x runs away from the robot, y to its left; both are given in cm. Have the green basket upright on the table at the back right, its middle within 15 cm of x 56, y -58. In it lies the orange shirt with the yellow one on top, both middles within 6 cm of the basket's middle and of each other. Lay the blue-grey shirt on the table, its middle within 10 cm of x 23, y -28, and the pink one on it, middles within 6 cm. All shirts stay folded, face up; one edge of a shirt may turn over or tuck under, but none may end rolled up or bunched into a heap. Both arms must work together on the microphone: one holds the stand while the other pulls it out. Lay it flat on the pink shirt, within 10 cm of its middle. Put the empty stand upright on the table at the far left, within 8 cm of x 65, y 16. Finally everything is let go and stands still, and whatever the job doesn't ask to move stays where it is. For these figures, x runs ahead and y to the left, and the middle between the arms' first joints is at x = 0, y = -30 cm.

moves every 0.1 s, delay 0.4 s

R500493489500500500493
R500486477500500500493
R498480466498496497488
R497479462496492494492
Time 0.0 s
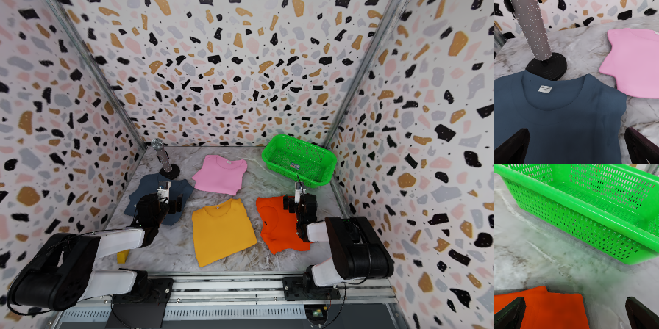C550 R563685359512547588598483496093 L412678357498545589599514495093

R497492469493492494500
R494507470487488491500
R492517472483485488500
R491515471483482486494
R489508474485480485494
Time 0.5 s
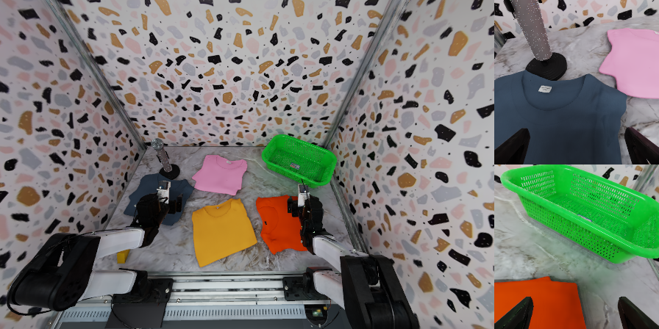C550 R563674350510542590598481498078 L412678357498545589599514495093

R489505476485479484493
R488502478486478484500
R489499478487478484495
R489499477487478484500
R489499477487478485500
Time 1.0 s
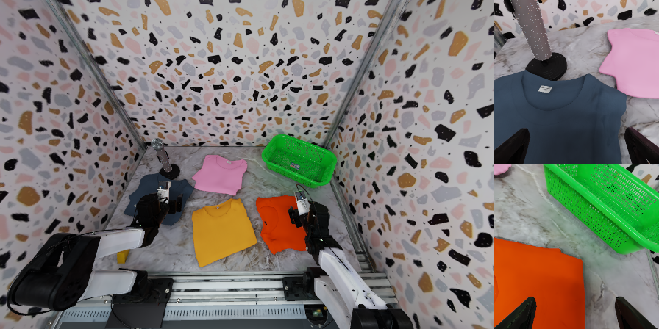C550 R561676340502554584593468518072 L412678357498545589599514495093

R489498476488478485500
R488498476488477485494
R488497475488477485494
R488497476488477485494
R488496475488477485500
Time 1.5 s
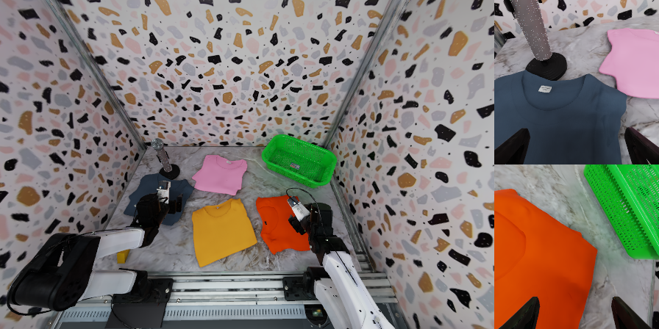C550 R557675333493566575578457546066 L412678357498545589599514495093

R488497474488477485495
R490497474488478485500
R492497474488478484495
R494498474488479484500
R494500473488479483495
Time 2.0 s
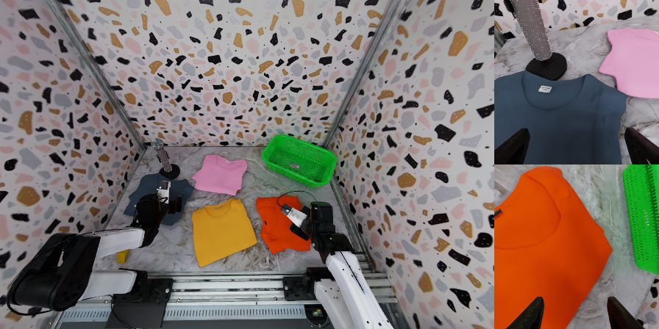C550 R553674326488577563554452569057 L412678357498545589599514495093

R495502472488480483500
R496505470488480483493
R498508470488481483495
R500516470490484485500
R502520472491487487500
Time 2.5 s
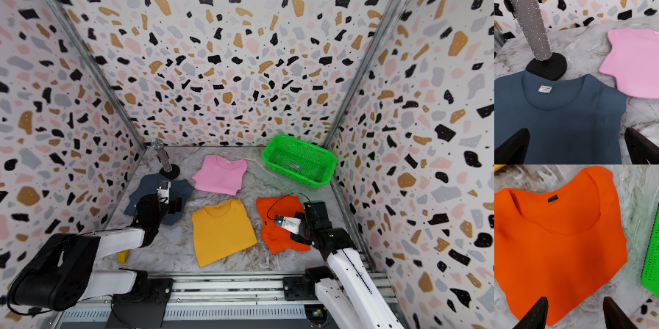C550 R548673318487586549524455586050 L412678357498545589599514495093

R504522475493490490500
R505522478493493491500
R505518483496496494500
R505515487497498496500
R505513490498499497500
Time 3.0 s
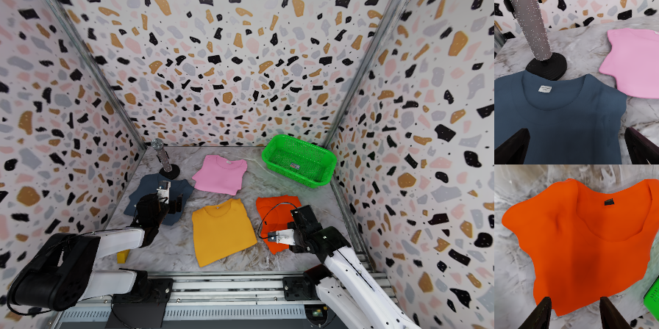C550 R545678309492593537497463593044 L412678357498545589599514495093

R503511493
R502510495
R501509495
R501509495
R501508495
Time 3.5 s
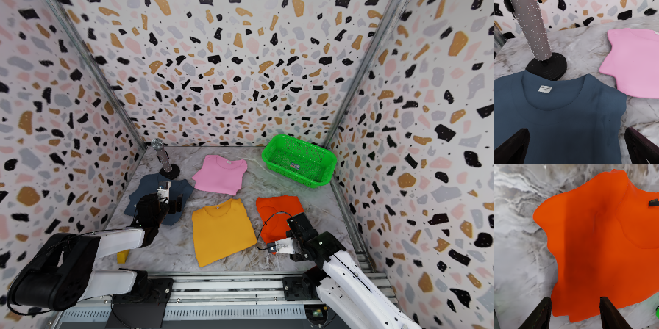C550 R546685304495595532490468594044 L412678357498545589599514495093

R502505497
R502502498
R501501498
R501501498
R502501497
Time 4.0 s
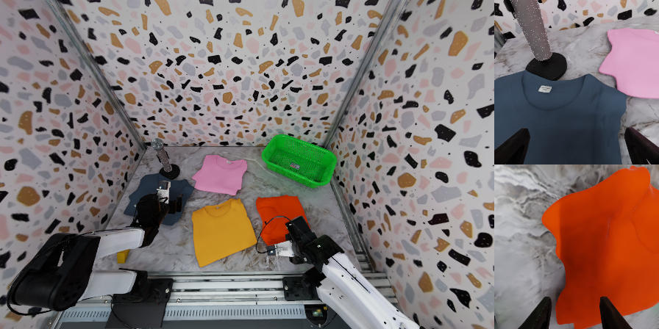C550 R546689302495595531489468594044 L412678357498545589599514495093

R502501497
R502501497
R501502497
R501502497
R501501497
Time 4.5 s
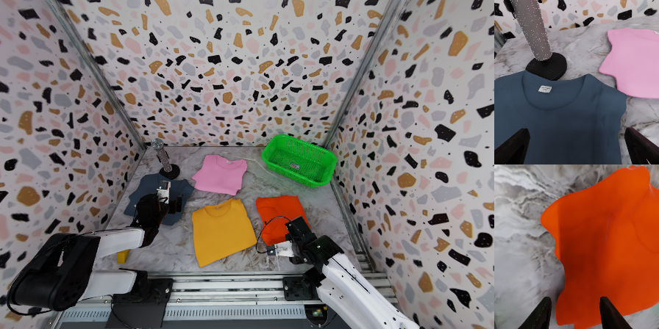C550 R546689303495595532489468594044 L412678357498545589599514495093

R501501498
hold
hold
hold
R502502500499499500500
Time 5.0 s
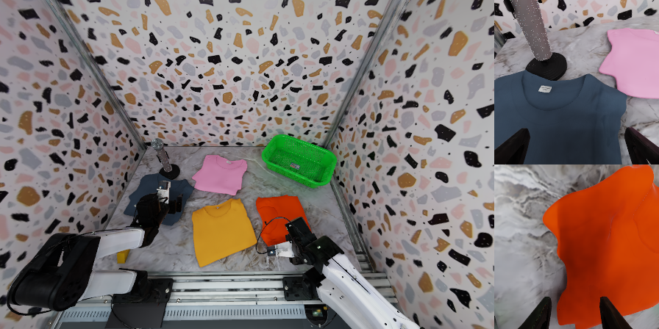C550 R546689302496595532489468594044 L412678357498545589599514495093

R505503499498498500500
R507505499497497499500
R507506498497496499500
R504506498497494500500
R501507498498495501500
R498508500499496501500
R496508501499496502500
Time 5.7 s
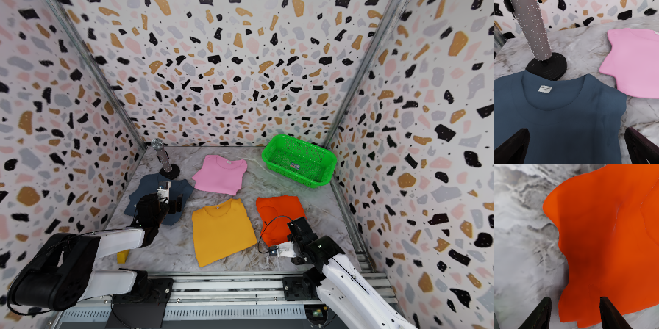C550 R548690302498595530489470595044 L412678357498545589599514495093

R496508503500497502500
R496508504501498502500
R496508504502499502500
R500500500500500500500
R500500500500500500500
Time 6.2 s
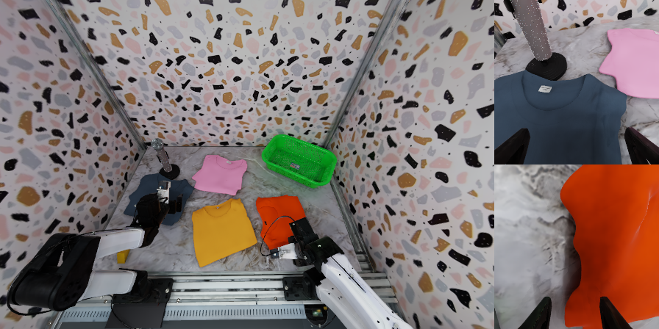C550 R550693300498596527486473595044 L412678357498545589599514495093

hold
hold
R500502499500500500460
R500504499500500500460
R501505495498500500478
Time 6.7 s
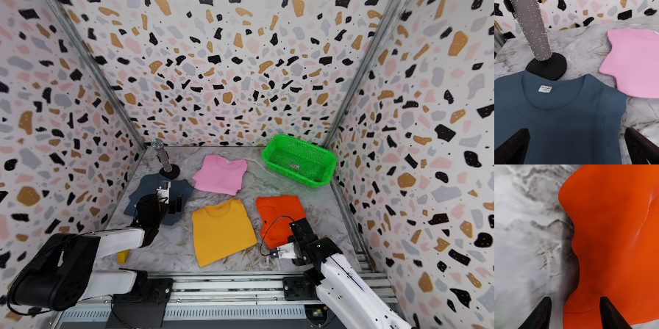C550 R549694302497596529486471595044 L412678357498545589599514495093

R502506492496500499492
R502506492496500499492
R502506492496500499492
R502506492496500499492
R502506492496500499492
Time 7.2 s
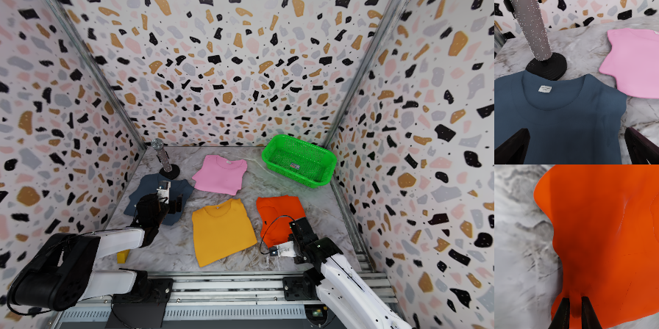C550 R549693304497595532486467594009 L412678357498545589599514495093

R502506492496500499492
R502506492496500499492
R502499496502503500492
R502491500508505500492
R502483505514508500492
R502476511519511501492
R502470518523513501492
R503467523526515502492
R503464525528516502492
R504461527530517502492
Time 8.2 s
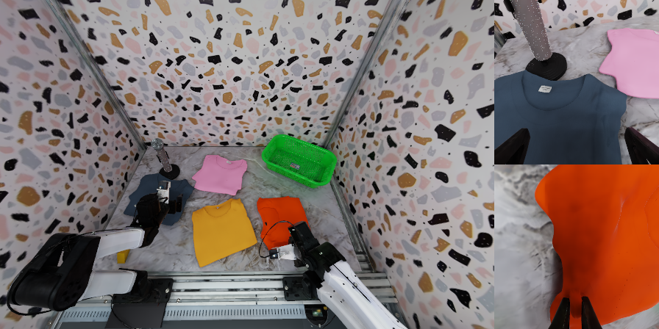C550 R549692302497592538487462592009 L412678357498545589599514495093

R504458528531517502492
R505455528532519502492
R505453529533519502492
R504450529534519503492
R504447529535520503492
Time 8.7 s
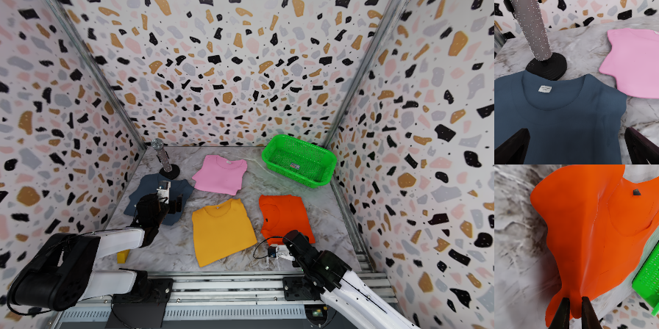C550 R548684306503581559494441581009 L412678357498545589599514495093

R502444528536519503492
R501442528536518503492
R500440527536518504492
R499436526536517504492
R498433524536516503492
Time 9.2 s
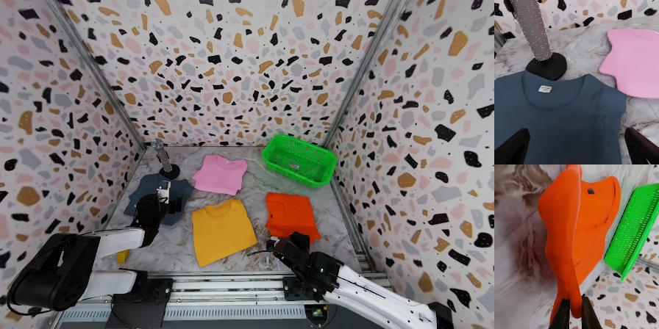C550 R550676311517561577498422562009 L412678357498545589599514495093

R498426524536516502492
R500420524536516501492
R502410523534515500492
R503425516526513501492
R505420514524513501492
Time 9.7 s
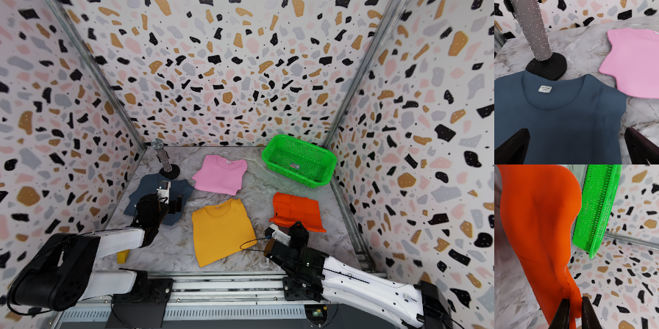C550 R551664317533535588499407537009 L412678357498545589599514495093

R508416512519512500492
R509429508515511502492
R512418506514509504492
R513411505513508506492
R511423503512506508492
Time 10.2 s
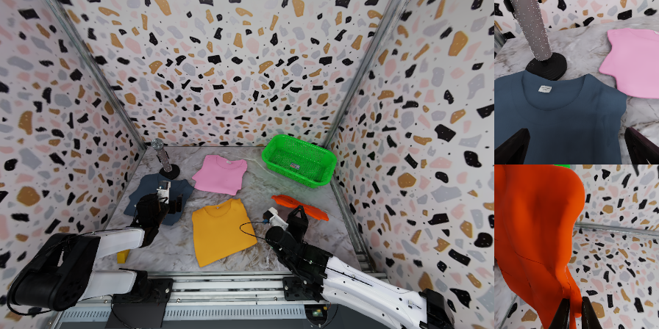C550 R550645325542509590495401512009 L412678357498545589599514495093

R510419503512504510492
R509431503509502507492
R509432504508501507492
R507449502507500506492
R505466500506500505492
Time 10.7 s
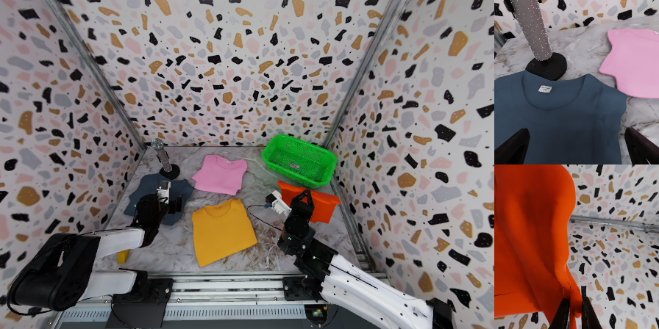C550 R552624328548500588491401505009 L412678357498545589599514495093

R503478499505500505492
R503479499506500506492
R504478498507500507492
R505476497508500508492
R505477497508500508492
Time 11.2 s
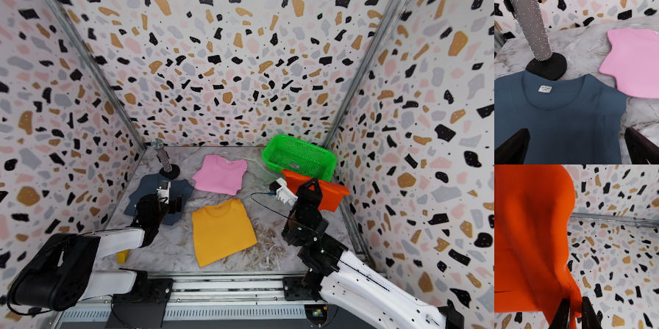C550 R553610329550498586491400503009 L412678357498545589599514495093

R504482498507500508492
R502489499505500505492
R501495499503500503492
hold
hold
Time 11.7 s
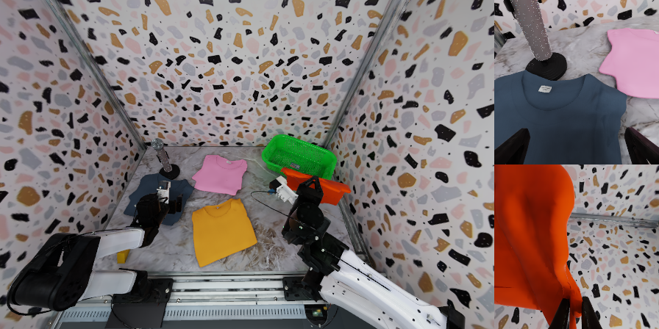C550 R553607330550497586492400501009 L412678357498545589599514495093

R500502500
R500503501
R500503501
R499503501
R499503501
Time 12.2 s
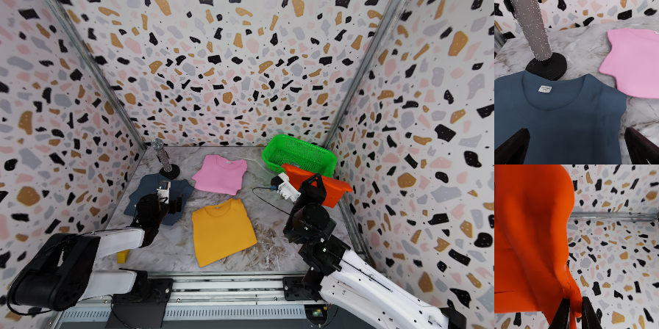C550 R554605329550496586497400497009 L412678357498545589599514495093

R499503501
R499503500
R499503500
R499503500
R499503500
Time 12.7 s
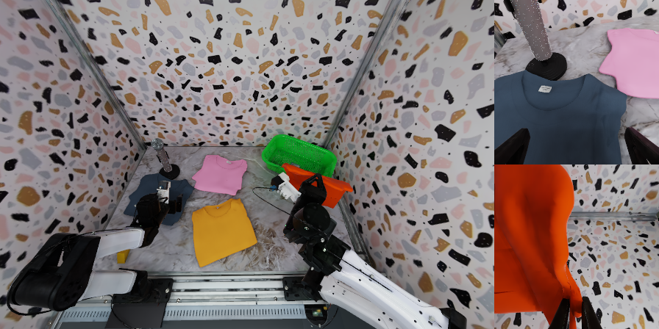C550 R554605329551496586497400497009 L412678357498545589599514495093

R500503500
R500502500
hold
hold
hold
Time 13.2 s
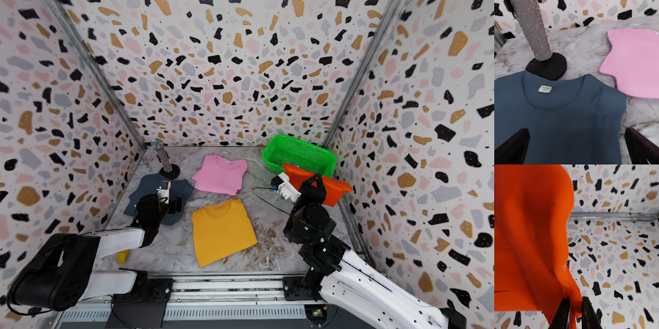C550 R554605329550496586497400497009 L412678357498545589599514495093

hold
R501500514
R502500528
R503499540
R498496547501497502492
R496490547503494503492
R495487535505494504492
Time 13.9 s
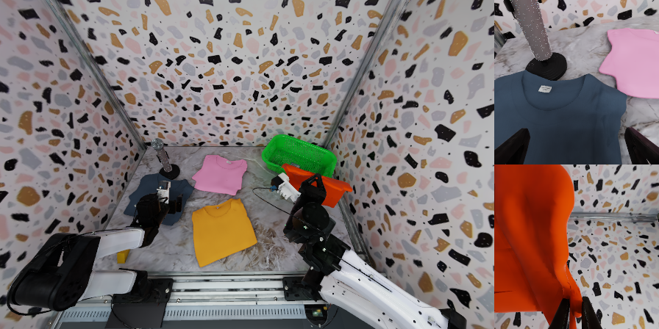C550 R555606331552496586496400498009 L412678357498545589599514495093

R497482534506495505492
R498480537508496506492
R500479544508498506492
R500480534509498505492
R499479534509498505492
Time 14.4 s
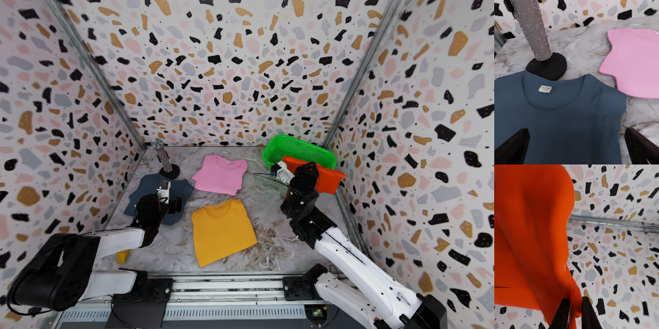C550 R556611348552500585491401506009 L412678357498545589599514495093

R501476536510498505492
R503474543510499505492
R502476535510499505492
R502478534510499504492
R503479536510499504492
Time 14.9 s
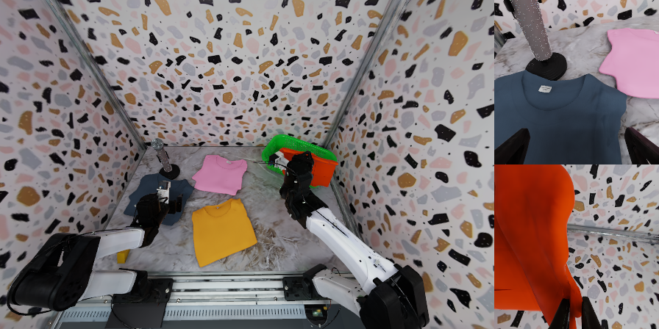C550 R556613363551503586492401508009 L412678357498545589599514495093

R506478543510500504492
R506479534510500504492
R509483532510499504492
R513485532511499504492
R517487539511500503492
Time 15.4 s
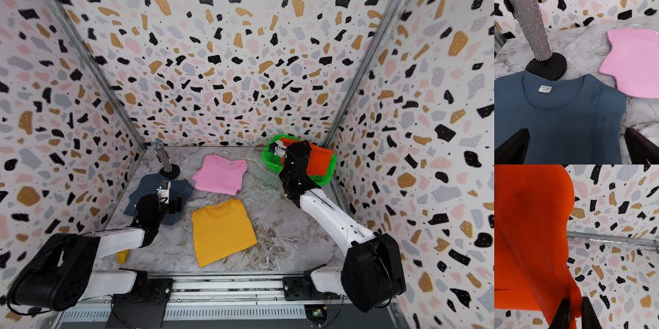C550 R558614378550504586493401508009 L412678357498545589599514495093

R513486531510500503492
R513487530510499503492
R514486531511499503492
R518486537512500503492
R516487531511500502492
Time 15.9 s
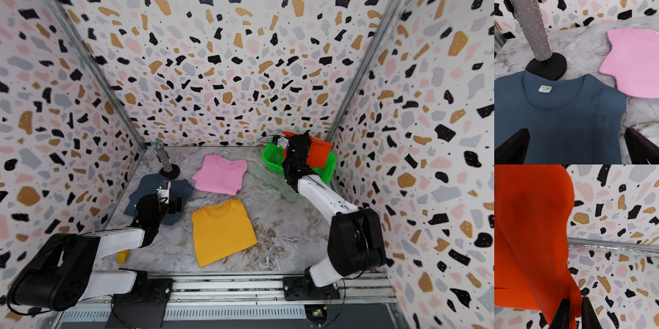C550 R563618392551505586494401509009 L412678357498545589599514495093

R516489530511500502492
R516488532511499502492
R518487537512500502492
R516485530511500501492
R516489529510500501492
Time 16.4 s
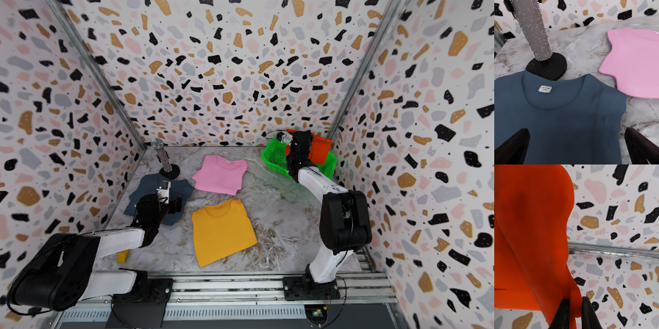C550 R570624404550506586495401510009 L412678357498545589599514495093

R516490531510500501492
R519492537511500501492
R516491529510500501492
R505499508508500502492
R494503490506500503492
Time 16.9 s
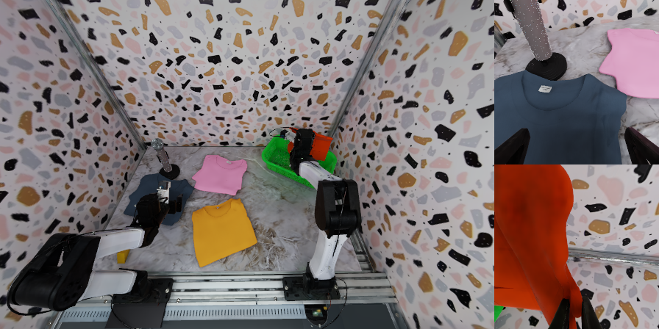C550 R576630415550506586496401509009 L412678357498545589599514495093

R488509480505500504492
R488500483505500503492
R484493480504500505492
R483492477502501507492
R482500471498502508492
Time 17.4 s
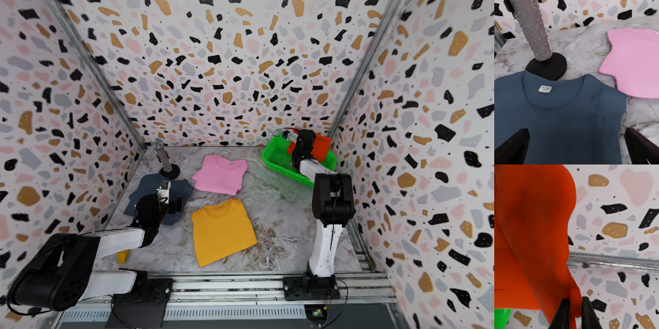C550 R581640421550509586498401511009 L412678357498545589599514495093

R481508471492502510492
R482516472486502512492
R484520473481502514492
R485523473478502515492
R486522474477501515492
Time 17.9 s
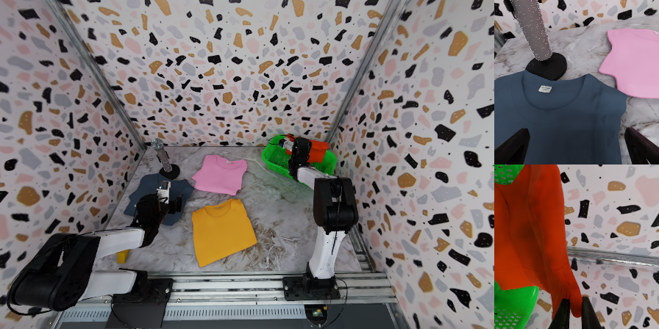C550 R575645412549516586504401517009 L412678357498545589599514495093

R486516477478501515492
R485512479478501515492
R485511480478501516492
R486514481478501516492
R487522481476500515492
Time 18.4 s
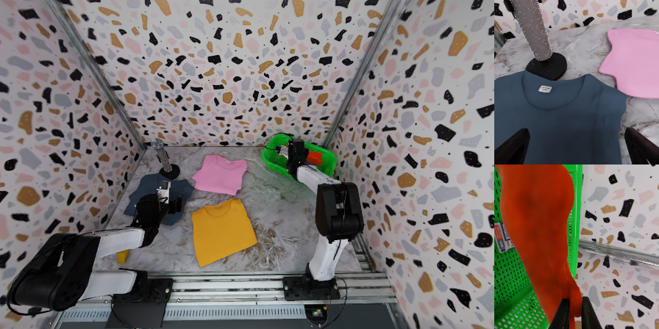C550 R571655403546545576519411541009 L412678357498545589599514495093

R490536482475500513492
R493543483476501511492
R495542485479501509492
R497530489485501507492
R498520494491501505492
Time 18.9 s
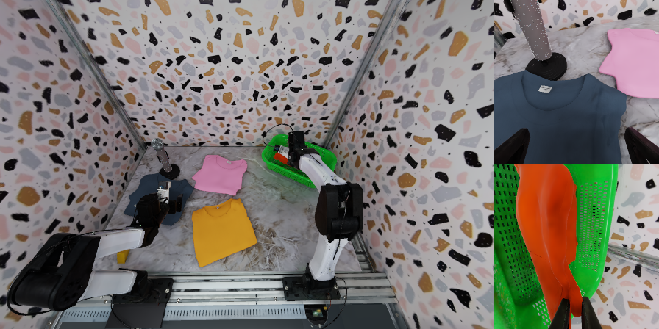C550 R566658398535569563534428561009 L412678357498545589599514495093

R500514496494501503492
R500515497494501502492
R501518497494500501492
R500519497493500501492
R500518496494500501492
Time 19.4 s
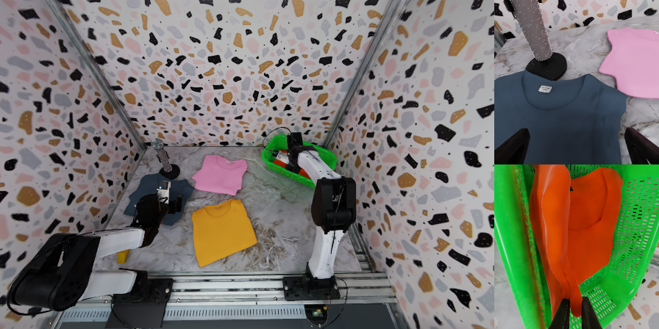C550 R564669394527583548541444572009 L412678357498545589599514495093

R500519496494500501492
R500517496494500501492
R500516496494499501492
R500515496494499500492
R500514496494499500492
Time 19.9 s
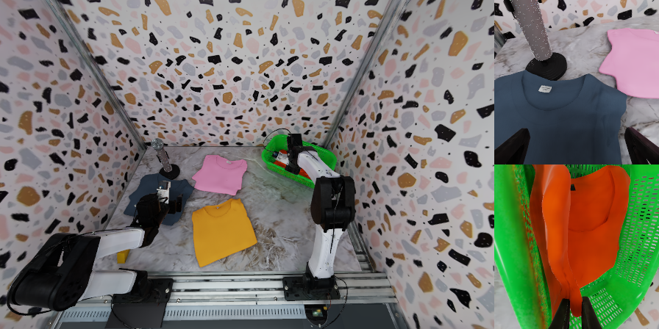C550 R564672394526585546543447573009 L412678357498545589599514495093

R500513496495499500492
R500513495495499500492
R500510495495499500492
R500508495496500500492
R500508495496500500492
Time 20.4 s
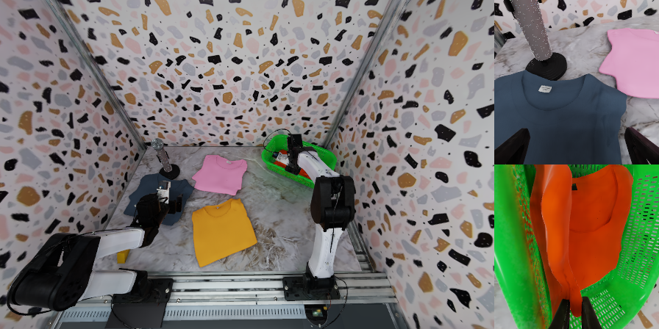C550 R564673394525585546543448574009 L412678357498545589599514495093

R500508495496500500492
R500508495496500500492
R500507495497500500492
R500507495
R500506496
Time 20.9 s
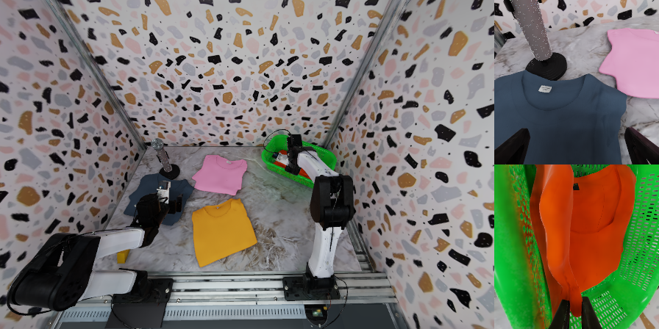C550 R564674394525586545543449574009 L412678357498545589599514495093

R500506496
R500506497
R500506497
R500506497
R500505497498500500518
R500505497498500500518
R500505497498500500514
R499506495497499500500
R499506495497499500500
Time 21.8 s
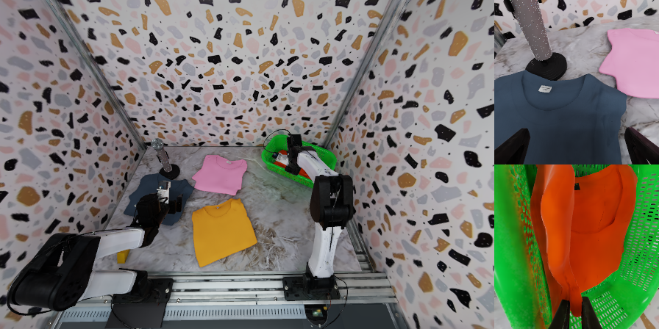C550 R564674394525586544543449574010 L412678357498545589599514495093

R499506495497499500500
R499493494497500500500 L500489494500500500491
R499479494497500500500 L499478487499501501491
R495466490497499500500 L496474485498504504488
R492453489499498500500 L494479485496508507492
R490442492503497500500 L493493487491510510495
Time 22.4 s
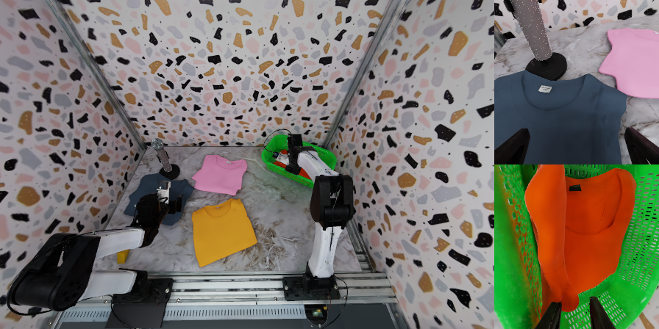C550 R565674395526586545543448574025 L412679357498545589599514495092

R481442490507495500500 L493502488489513511500
R473448484509492500500 L495503490489514512500
R468454477511491500500 L496502492491515512500
R476458486512493500500 L500500495494513509500
R477463489513493501505 L500498496495513508493
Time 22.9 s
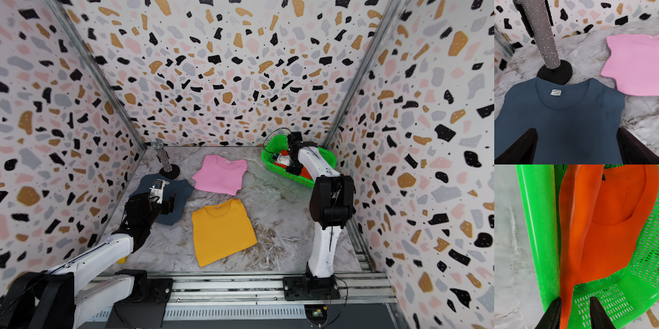C550 R563671388524591533542460581025 L409670352499546589598520490078

R476466491513493501505 L498496496495514509493
R471470484513491501500 L496494497495514510500
R474465494515493502500 L498494498497512508500
R474464495516493502500 L499496497496513508500
R474465495516493503500 L498498496495513508500
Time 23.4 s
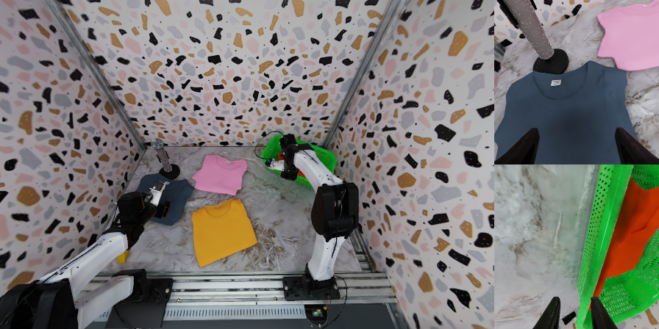C550 R553668376521593531534464587028 L407672350504555583592529475073

R469469487514492503500 L496496496494514509500
R475468494515494503500 L498497497495512507500
R474468495515494504500 L499501495494512507494
R473470493515494504500 L498503494494513508494
R467472487514493504500 L496502494493514509500
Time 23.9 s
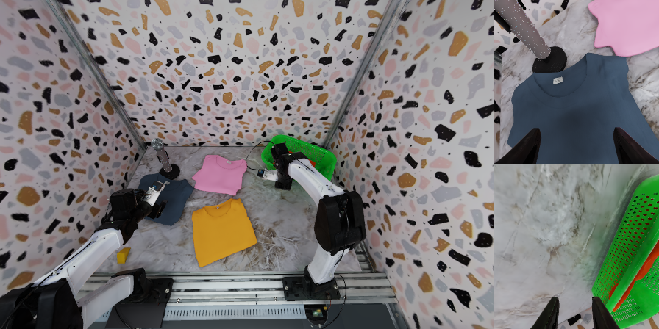C550 R543669364517594530523466591030 L404671349508560579585538463071

R473471494514495505500 L497500496495512507500
R474471494514496506505 L498499496494512507500
R473473491513495506505 L498500495494513507500
R467474485513494506500 L496500494493514508500
R471473492513495506500 L497501495495512506500
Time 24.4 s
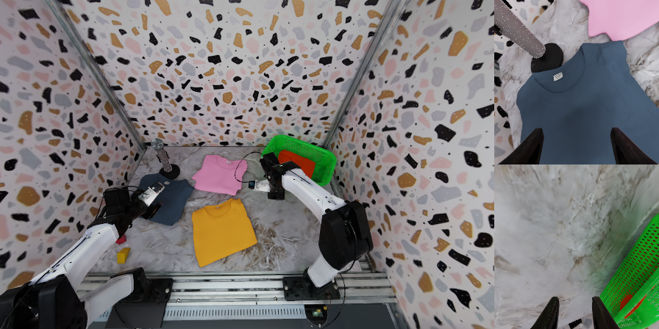C550 R533670353513594531511467594030 L401671348510566574575544451066

R473474492513496506500 L498502494494512507493
R472475489512496506500 L498502493493513507493
R467477482511494507500 L496500494493514508500
R473475490511496507500 L497499495494511506500
R474475490511497507500 L498501493494512506500
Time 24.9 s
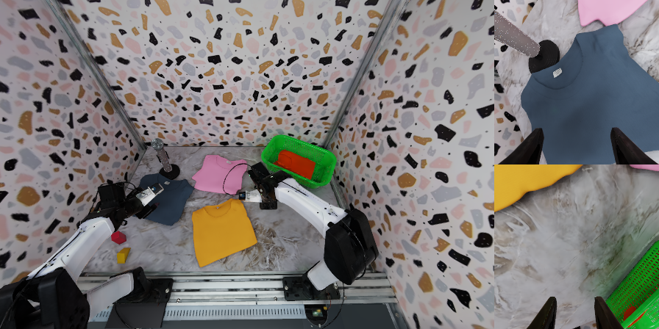C550 R523670344509594532501468595034 L398671347511572569564548440065

R472476488511496507500 L498502492493512506500
R466478481510494507500 L495502492492513508500
R473477488510496508500 L497501494494511506500
R473477489510497508506 L496501493494511506493
R471478487510497509506 L494503491493511507493
